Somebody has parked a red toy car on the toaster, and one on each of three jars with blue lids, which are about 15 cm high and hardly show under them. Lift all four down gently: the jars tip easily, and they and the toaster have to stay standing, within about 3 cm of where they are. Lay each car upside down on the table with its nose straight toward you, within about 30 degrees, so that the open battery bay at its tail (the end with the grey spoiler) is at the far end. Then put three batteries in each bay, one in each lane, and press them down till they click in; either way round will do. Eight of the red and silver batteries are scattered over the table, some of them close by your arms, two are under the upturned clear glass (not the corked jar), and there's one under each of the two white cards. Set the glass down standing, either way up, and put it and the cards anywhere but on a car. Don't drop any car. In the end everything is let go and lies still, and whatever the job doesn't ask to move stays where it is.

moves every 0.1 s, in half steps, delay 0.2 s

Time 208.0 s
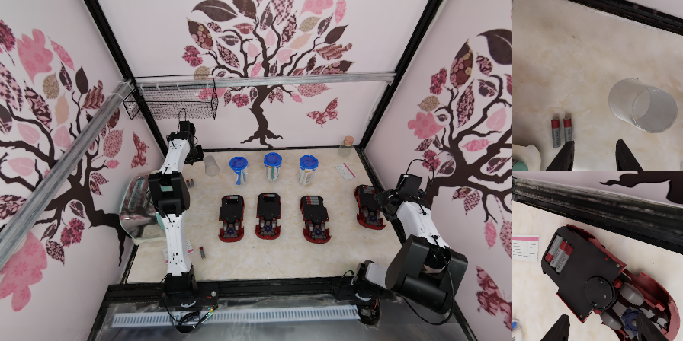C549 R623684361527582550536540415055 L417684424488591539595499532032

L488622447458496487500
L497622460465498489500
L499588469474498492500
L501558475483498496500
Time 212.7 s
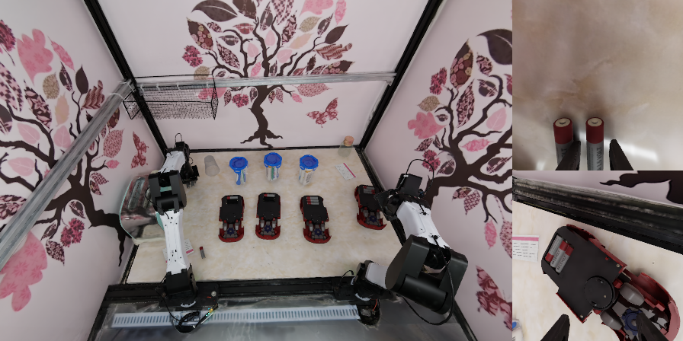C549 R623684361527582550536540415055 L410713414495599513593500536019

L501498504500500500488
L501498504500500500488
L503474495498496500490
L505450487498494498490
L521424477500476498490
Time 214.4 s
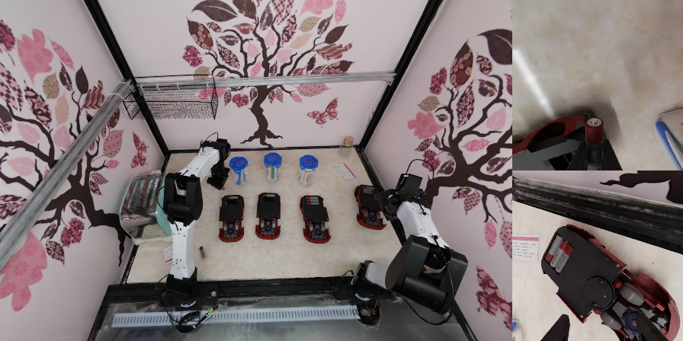C549 R623684361527582550536540415055 L454693390490599502527500596013

L534498458503458503490
L516504470505472503490
L510508479505482503490
L505506487506490501490
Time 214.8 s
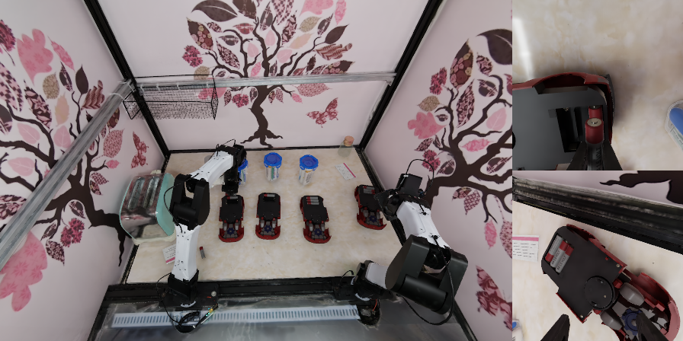C549 R623684361527582550536540415055 L465695382489599499502502600013

L502502489506496501490
L500496490
L500486492
L501480496
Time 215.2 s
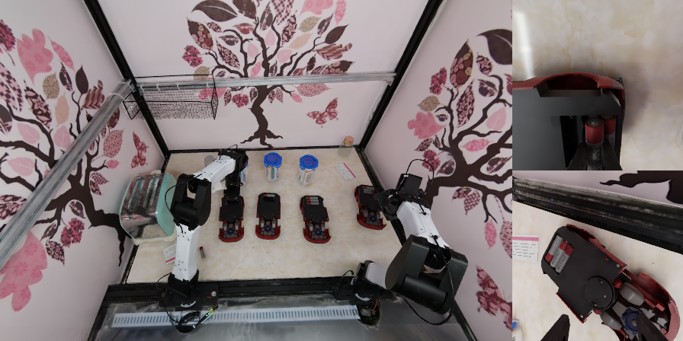C549 R623684361527582550536540415055 L466700380488599497497502600013

L501480496
L501480496
L501480496
L499482496
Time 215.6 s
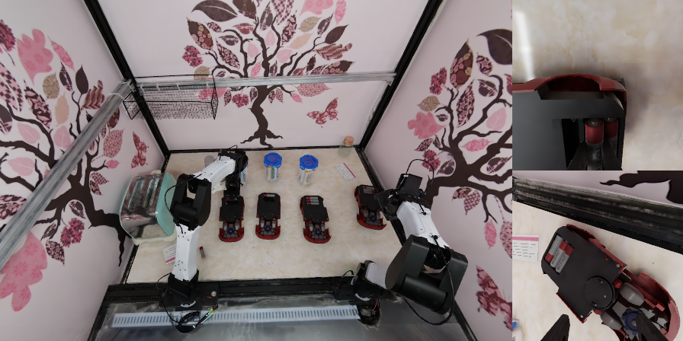C549 R623684361527582550536540415055 L466700380488599498497502600013

L497486497
L495494497
L495500497
L497502497
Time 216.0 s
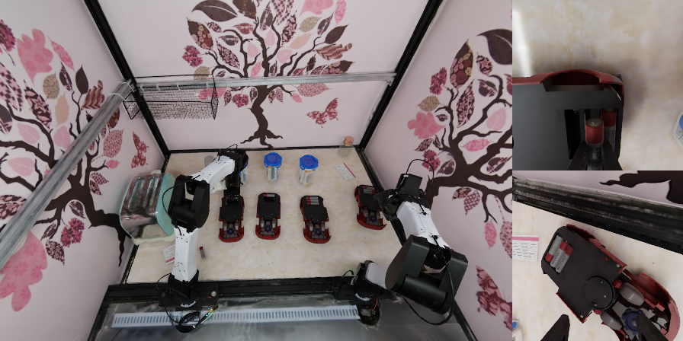C549 R623684361527582550536540415055 L466697380489599501497499600013

L497502497
L497502497
L499502496
L499502496
L499502496
L499502496
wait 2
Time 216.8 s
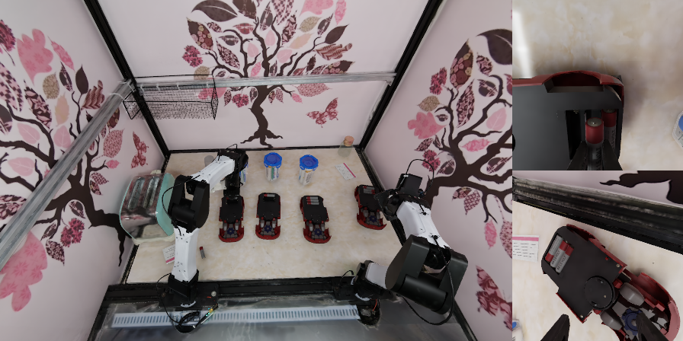C549 R623684361527582550536540415055 L466697380488599501497499600013

hold
L502510500
L502516500
L502516500
L503512505
L506508509503500497514
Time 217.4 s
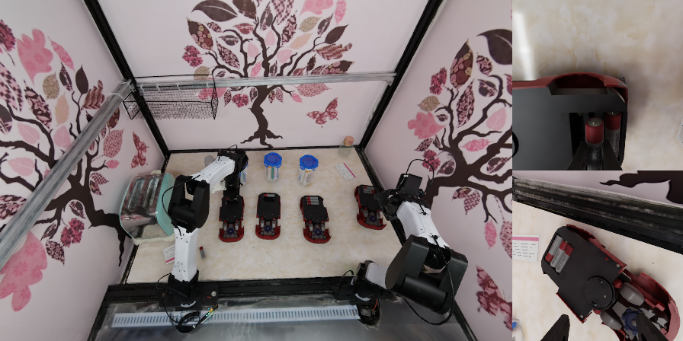C549 R623684361527582550536540415055 L465698379487599499497501600013

L507506511503500497510
L506506509503500497508
L506506509
L506506507
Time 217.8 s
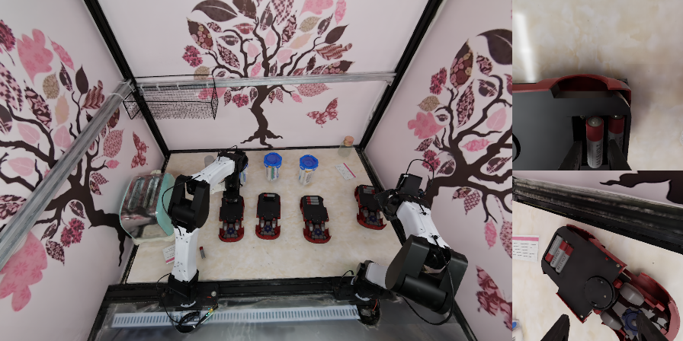C549 R623684361527582550536540415055 L465698379487599499497501600023

L505506505
L502494500
L500482498498500500500
L497478497
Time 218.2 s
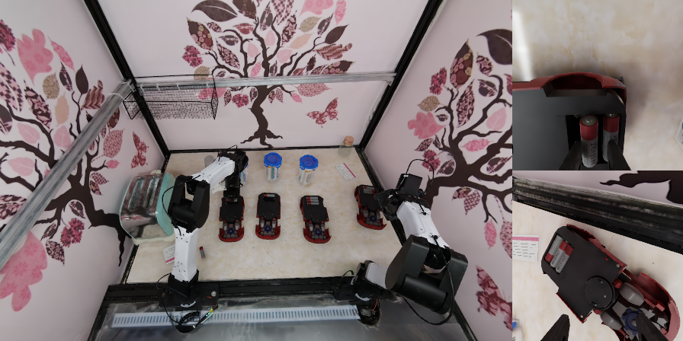C549 R623684361527582550536540415055 L466699380488599501497499600023

L495474495
L495476497
L495480497
L496480501502500500478
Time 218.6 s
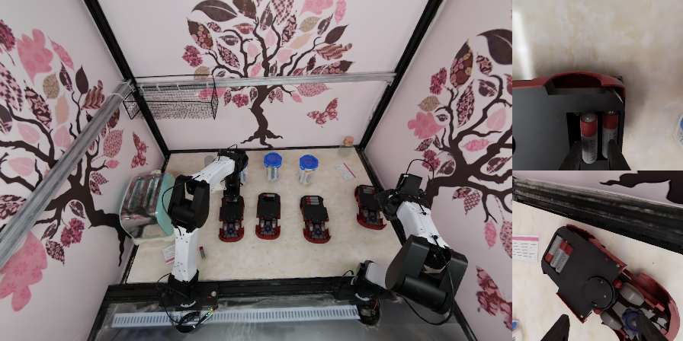C549 R623684361527582550536540415055 L466698380488599500497500600023

L496484501502500500478
L497492503502500500492
L497500505
L499508504
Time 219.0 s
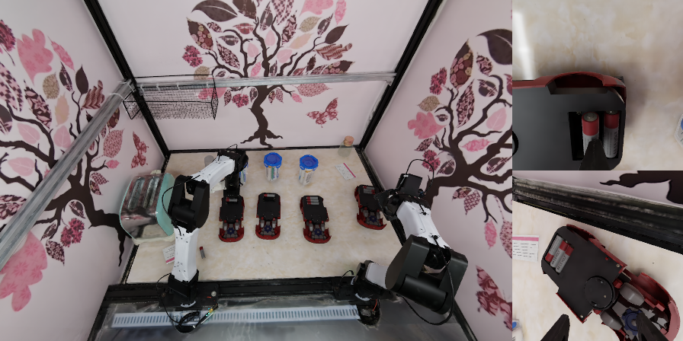C549 R623684361527582550536540415055 L466697379488599500497500600000

L499516504
L498528500
L498540498
L497538495
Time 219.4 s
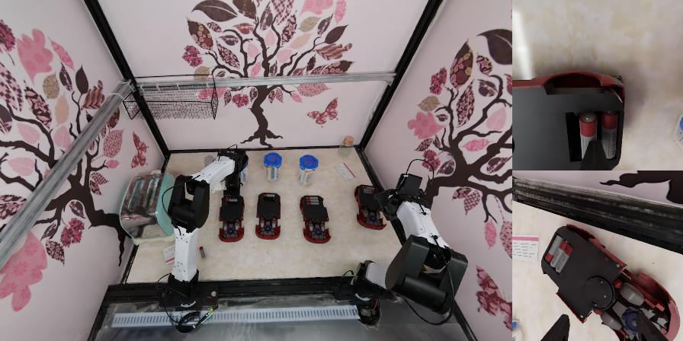C549 R623684361527582550536540415055 L466698380488599501497499600000

L498532498
L498520502
L498512500
L498508498
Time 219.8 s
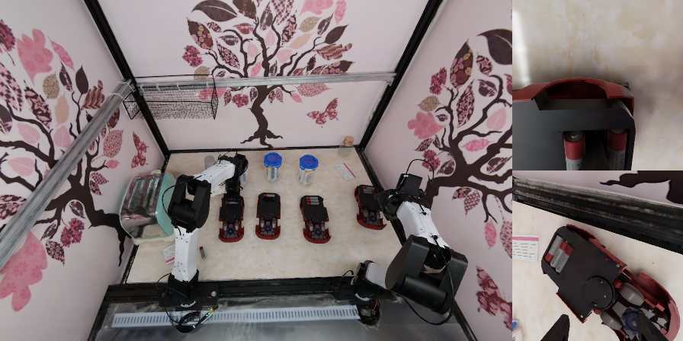C549 R623684361527582550536540415055 L465703379488599501497499600000

L498508498
L498508498
L498508498
L498508498
L498508498
L497488495496500501500
L495466489
L498448490
L498432492
L500434498
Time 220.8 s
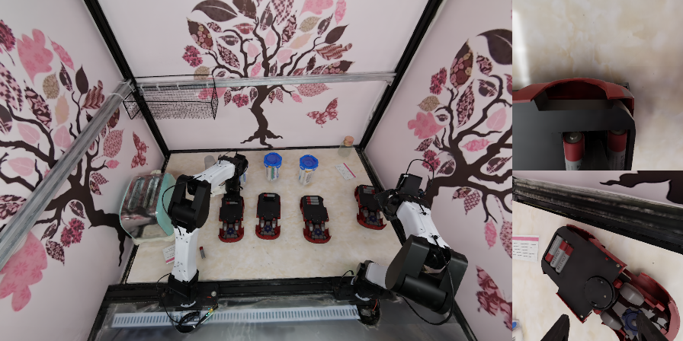C549 R623684361527582550536540415055 L465703379488599500497499600000

L500442498502500500500
L499460494
L496468493
L499472494
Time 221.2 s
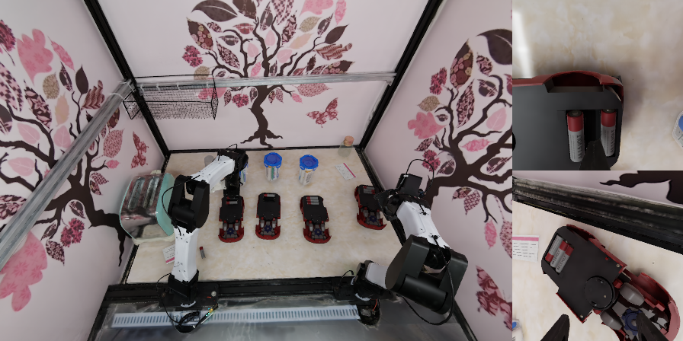C549 R623684361527582550536540415055 L466697380488599500497499600000

L499472496
L500472498
L500472498
L500474500
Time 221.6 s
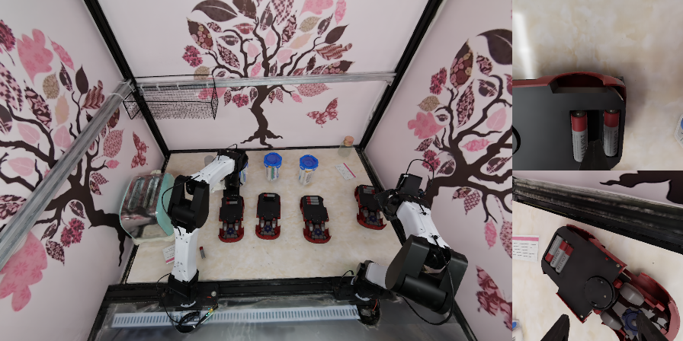C549 R623684361527582550536540415055 L465696379487599499497500600000

L500482500
L500494500
hold
hold
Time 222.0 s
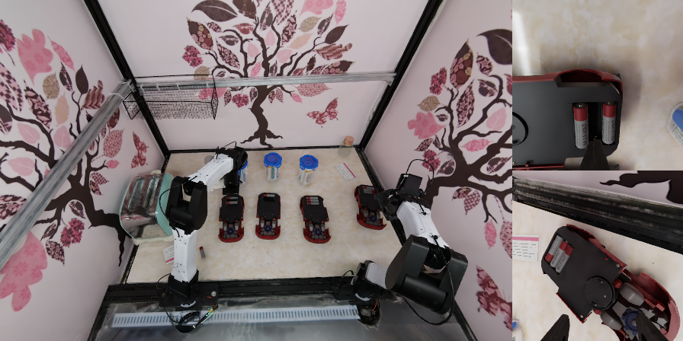C549 R623684361527582550536540415055 L466693379488599501497498600000

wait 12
L501508496
L502516491502500500500
L501522485
L498526482
L500520490
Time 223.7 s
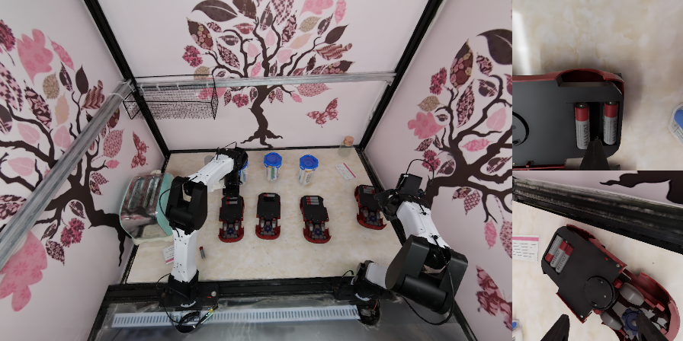C549 R623684361527582550536540415055 L466694378488599501497499600000

L502514500507500496500
L503518503507500496500
L502532502505500497500
L501540496
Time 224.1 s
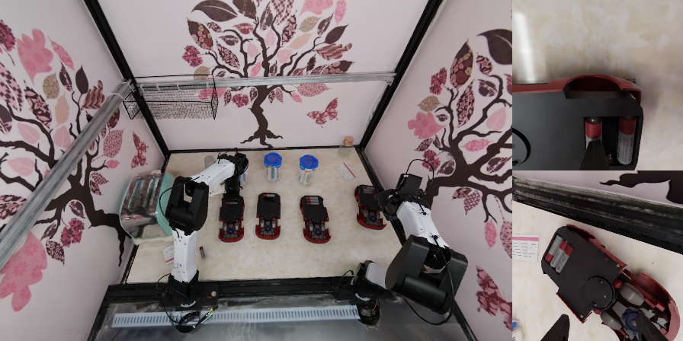C549 R623684361527582550536540415055 L465699376487599500497500600000

L500542492502500498500
L500542492
L500540492
L500540492494500499500
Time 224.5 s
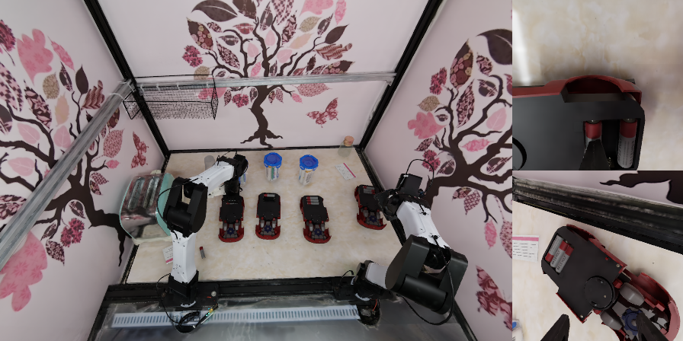C549 R623684361527582550536540415055 L465700376488599503497497600000

L500540492494500499500
L500540492494500499500
L500540492494500499500
L500540492494500501500
L500540492494500501500
L498498492494504501500
L496456493494506501500
L475450508493526504514
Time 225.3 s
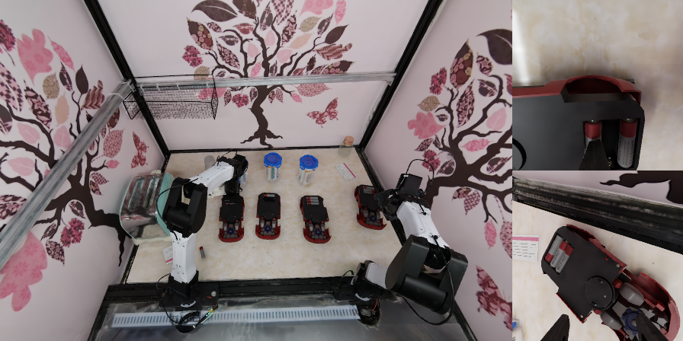C549 R623684361527582550536540415055 L465700376488599504497496600000

L452454523491544506507
L406476539486568509508
L365492557481586515500
L346508573479596517509
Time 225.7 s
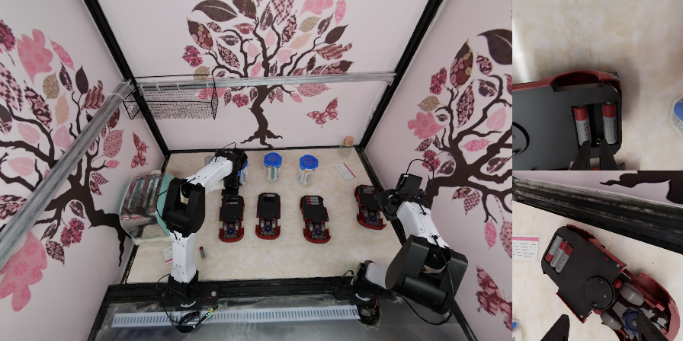C549 R623684361527582550536540415055 L464693379489599506509495600008

L349518577478604519506
L357528575478608519507
L359532575479610517500
L360538572479606517500
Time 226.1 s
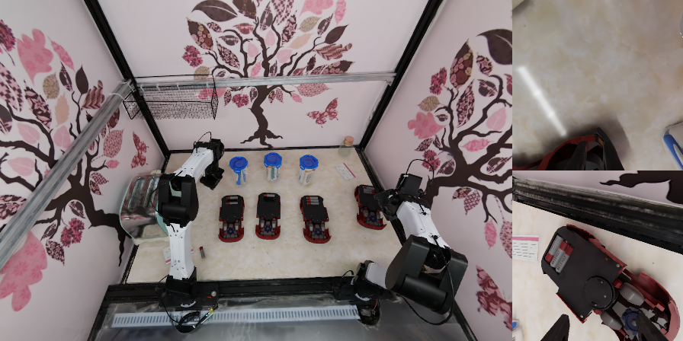C549 R623684361527582550536540415055 L441692393484599505545503589016

L361542574479602515500
L378542566483590514500
L393540555484578512500
L424530535488556509500
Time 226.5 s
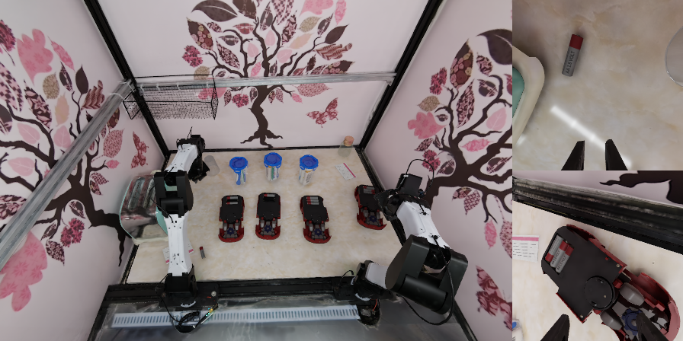C549 R623684361527582550536540415055 L420698406480598506579513560019

L445520529493538506500
L469514515495524503500
L481510506496514501500
L488510501496508501500
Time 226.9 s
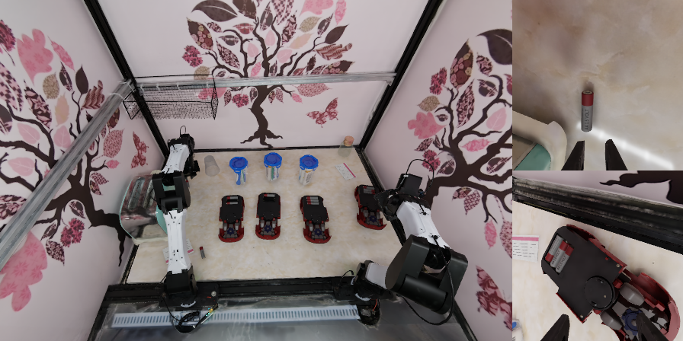C549 R623684361527582550536540415055 L408702412478597507591518538019

L487510499
L488512501
L486512501
L488510501
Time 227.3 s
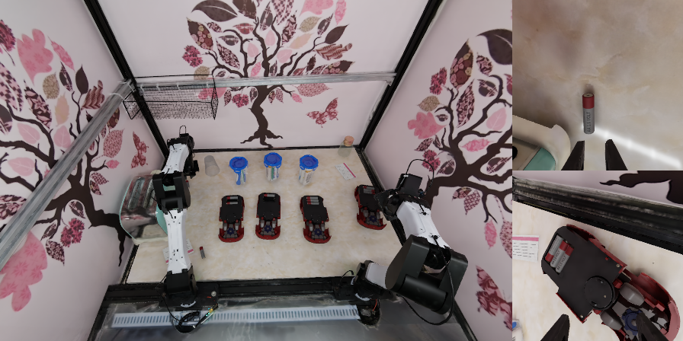C549 R623684361527582550536540415055 L408702413478597507592519534019

L490506502
L495502505
L499500506
L501500506
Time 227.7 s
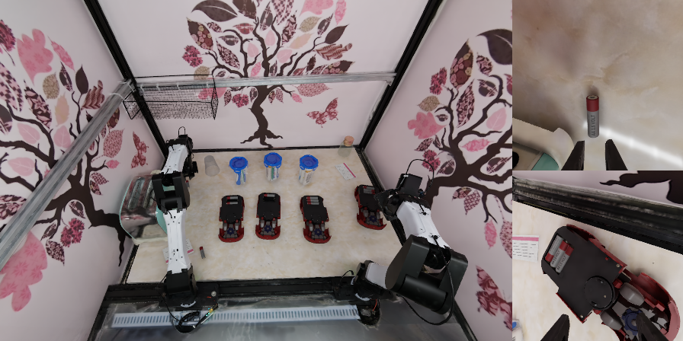C549 R623684361527582550536540415055 L406703412478597505592519533019

L501498504
hold
hold
hold
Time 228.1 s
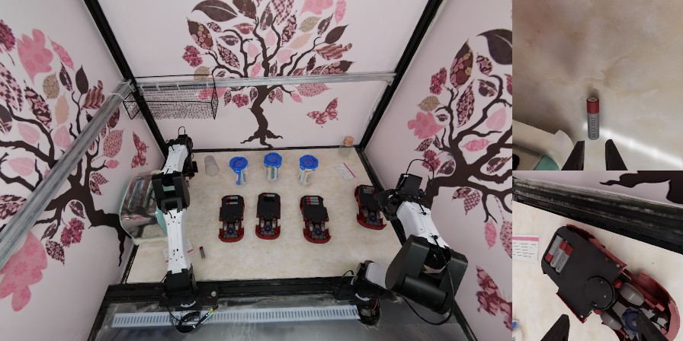C549 R623684361527582550536540415055 L406703413478597506592519533019

L495516503504500501500
L487532507506498501500
L485544499
L484536500
L485526499504498499500
